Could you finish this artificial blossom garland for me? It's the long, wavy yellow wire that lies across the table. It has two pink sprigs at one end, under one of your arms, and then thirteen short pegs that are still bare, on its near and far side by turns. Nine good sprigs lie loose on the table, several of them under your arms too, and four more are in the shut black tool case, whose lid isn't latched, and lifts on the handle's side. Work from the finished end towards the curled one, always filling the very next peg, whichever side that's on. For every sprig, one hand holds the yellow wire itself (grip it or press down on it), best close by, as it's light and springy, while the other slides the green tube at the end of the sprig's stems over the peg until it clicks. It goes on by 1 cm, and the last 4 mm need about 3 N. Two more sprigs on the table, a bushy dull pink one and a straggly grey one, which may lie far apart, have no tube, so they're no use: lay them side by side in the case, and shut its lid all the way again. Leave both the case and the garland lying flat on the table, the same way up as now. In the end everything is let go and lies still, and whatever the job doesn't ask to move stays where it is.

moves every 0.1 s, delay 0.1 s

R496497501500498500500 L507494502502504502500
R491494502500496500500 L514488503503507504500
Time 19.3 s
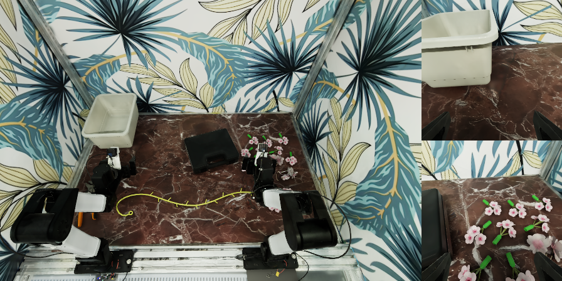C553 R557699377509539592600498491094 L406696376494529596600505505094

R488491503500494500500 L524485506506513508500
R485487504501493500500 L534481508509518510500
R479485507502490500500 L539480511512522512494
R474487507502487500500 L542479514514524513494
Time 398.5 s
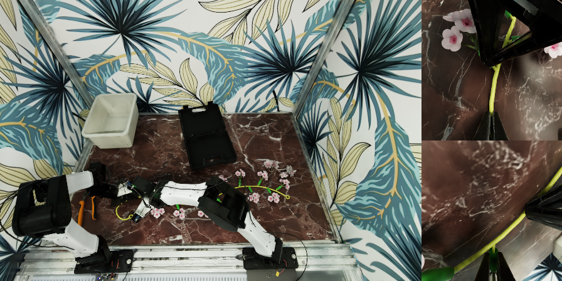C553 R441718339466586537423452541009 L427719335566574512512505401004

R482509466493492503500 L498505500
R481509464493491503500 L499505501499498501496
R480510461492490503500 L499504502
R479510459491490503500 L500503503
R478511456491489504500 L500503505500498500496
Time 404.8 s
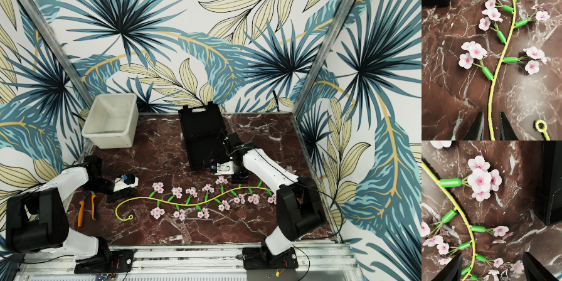C553 R540700356507598520502480598068 L428706334566574510514501401019

R529501507492509503500
R535501510492511504500
R528501507493509503500
R527500506493508503500
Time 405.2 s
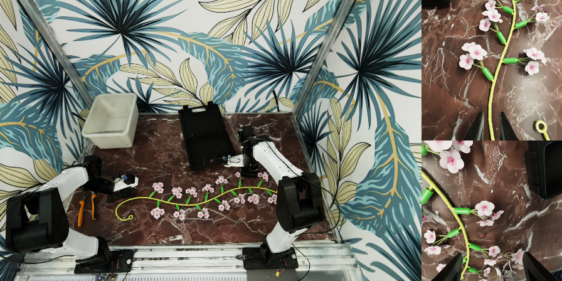C553 R551700361508599515515484598068 L428706334567574510514501401019

R528500507493509504500
R534500510492511505500
R529501507493509504500
R527503507493509504500
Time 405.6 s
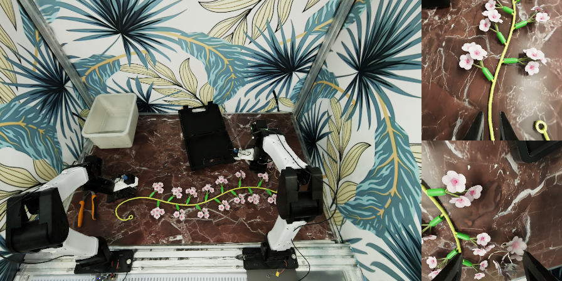C553 R560700365507599511525488596068 L428706334567574510514501401019

R525504506493509505500
R526505509493509505500
R526505507493509505500
R518506505493507504500
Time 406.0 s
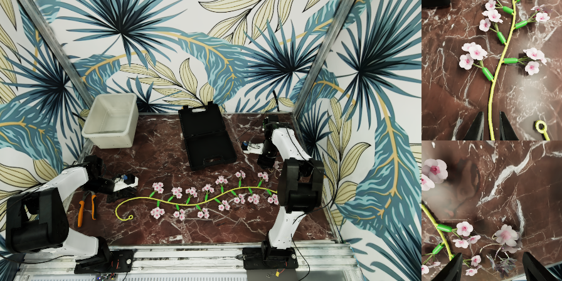C553 R570701371505600507537492593068 L428706334567574510514501401019

R511507503494505504500
R507508502495504504500
R505507501495504504500
R505506501495504504500
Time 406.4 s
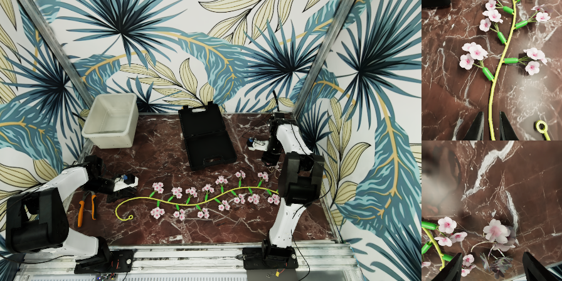C553 R574703373504600504541495591068 L428706334567574510514501401019

R505505501496504504500
R504505500496503504500
R504506499496504504500
R503505499496503503500
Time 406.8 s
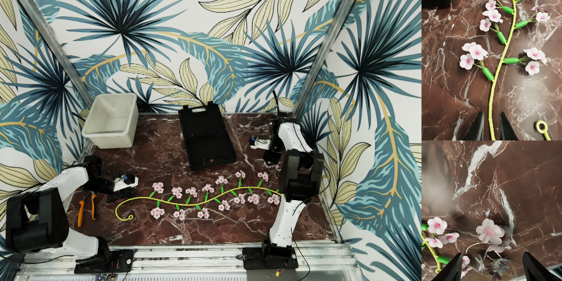C553 R576704376503600503543496590068 L428706334567574510514501401019

R501505497496503503500
R499503496496502503500
R498502495496502503500
R498502495497502503500
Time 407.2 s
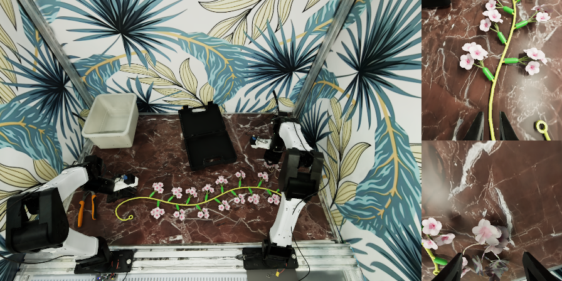C553 R577705376503600503543496590068 L428706334567574510514501401019

R499502495497502503500
R499503494497502503500
R499503495497502502500
R499502497498501501500
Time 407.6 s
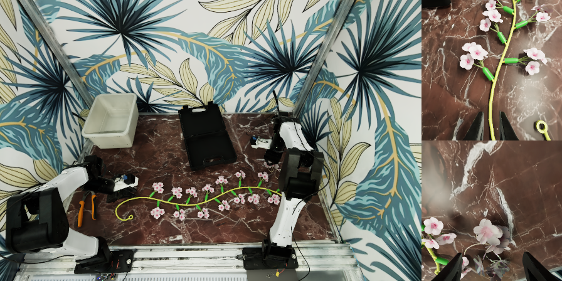C553 R577705375501600501545499589068 L428706334567574510514501401019

R498501498
hold
hold
hold
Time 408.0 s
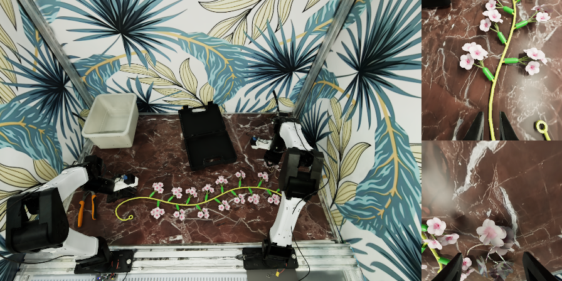C553 R577706375500600500545500589068 L428706334567574510514501401019

R499500501501497502500
R499501501502493503500
R498503500503489505500
R499504500503487506500
R498505499504485507500
R497505499504484507500
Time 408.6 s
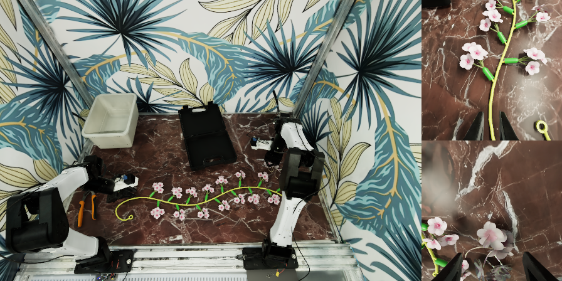C553 R576706375496600501538501592068 L428706334567574510514501401019

R496506499504483508500
R496504500504483508500
R496505500504483508500
R496507499503483508500
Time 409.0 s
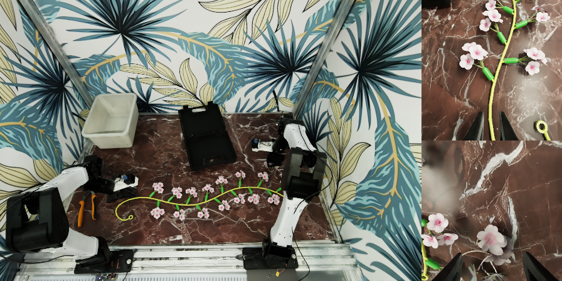C553 R576707375488599503526500597068 L428706334567574510514501401019

R496516498502486507500
R496523498501490505500
R497526498500493504500
R498520498500495502500
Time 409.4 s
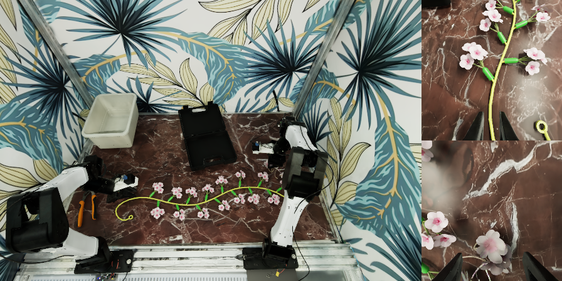C553 R575712375482598502514501599068 L428706334567574510514501401019

R499516500501496501500
R499514499501497501500
R499515498
R499516498
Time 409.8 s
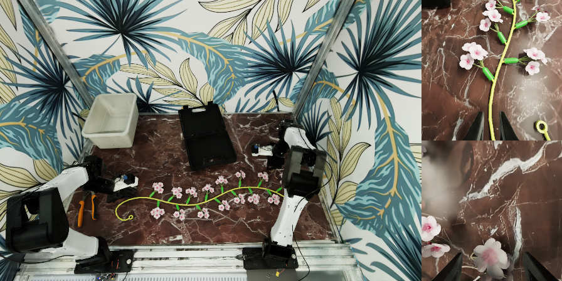C553 R575714376481598503512500599068 L428706334567574510514501401019

R499517497
R500517497
R500515497
R500511497
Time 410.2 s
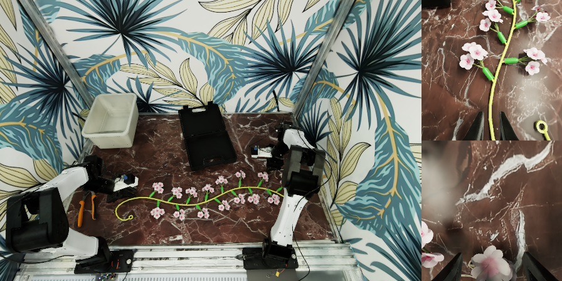C553 R575718376481598503512500599068 L428706334567574510514501401019

R500508497
R499507497
R499507496
R499507496499499501495
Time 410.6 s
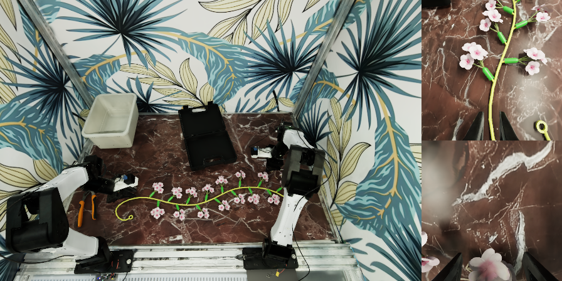C553 R575718376481598503512499599068 L428706334567574510514501401019

R500506496499499501495
R500504498499499500492
R500501499500500500492
R500500500500500500492
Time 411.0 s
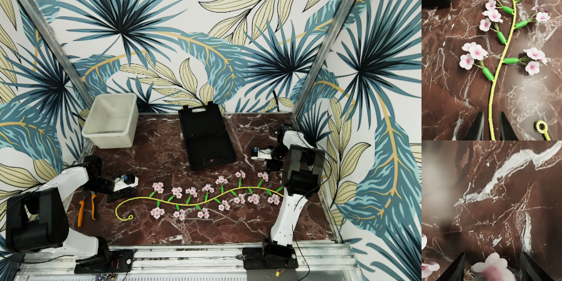C553 R575720375480598502511500599058 L428706334567574510514501401019

R500500500500500500492
R500499500500500500492
R500499500500500500492
R500499500500500500492
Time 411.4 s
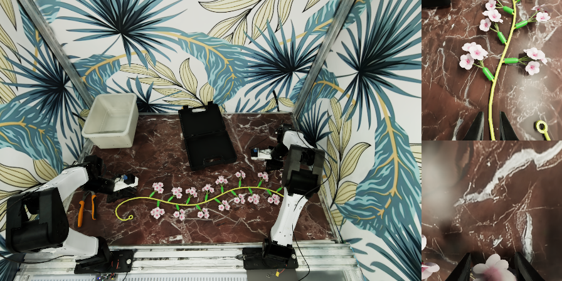C553 R575720375480598502511500599047 L428706334567574510514501401019

R500499500500500500492
R500499500500500500492
R500499500500500500492
R500499500500500500492
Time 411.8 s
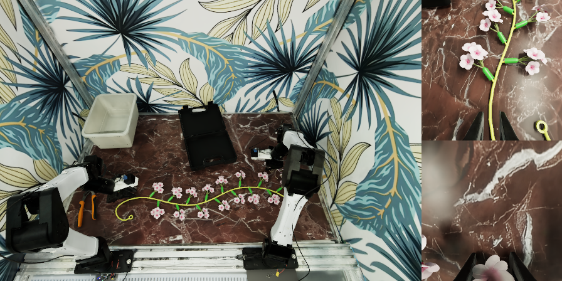C553 R575720375480598502511500599036 L428706334567574510514501401019

R500499500500500500492
R500499500500500500492
R500499500500500500492
R500499500500500500495
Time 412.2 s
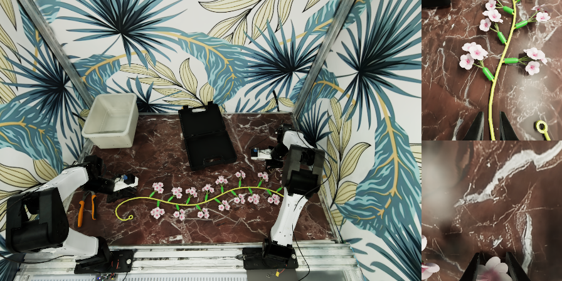C553 R575720375480598502511500599030 L428706334567574510514501401019

R500499500500500499495
R501500500500500499506
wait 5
R495498505
R489497509
R486496514
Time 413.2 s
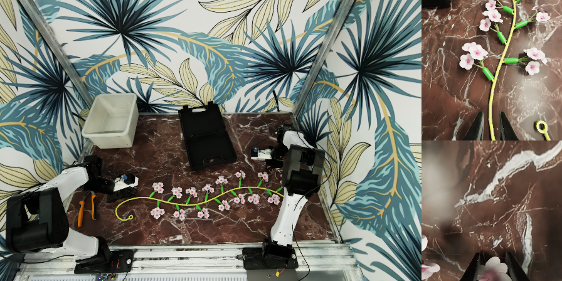C553 R574720375480598502511500599030 L428706334567574510514501401019

R481496517
R481487515
R483478511
R484462509498504501500
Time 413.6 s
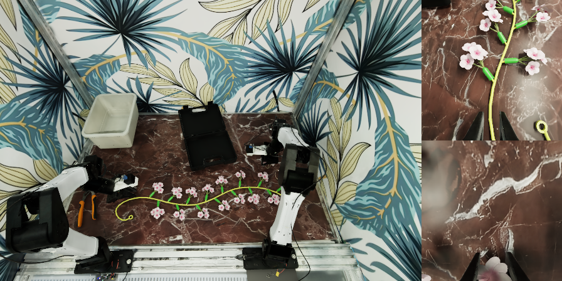C553 R569717380481598503509498600030 L428706334567574510514501401019

R484452507498505501500
R474459505497511503500
R465469504496516503500
R466481501495517504500
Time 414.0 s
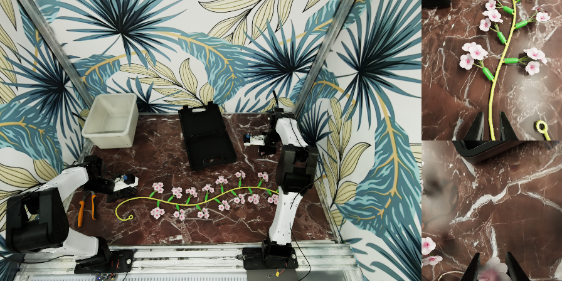C553 R563704384481598505516498599029 L428706334567574510514501401019

R462486505497520504500
R461489510498523504500
R468492511500520504500
R463492515501521504500
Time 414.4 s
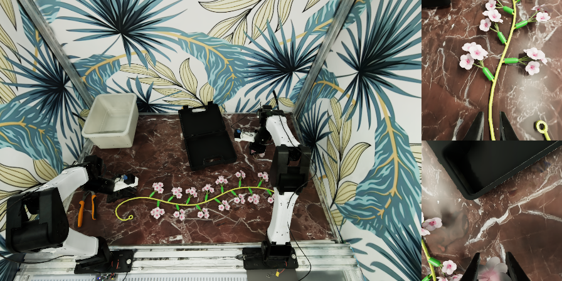C553 R551702384480598503532503595029 L428706334567574510514501401019

R462493518502524505500
R468494518502521504500
R463495520503522505500
R461496521503523505500
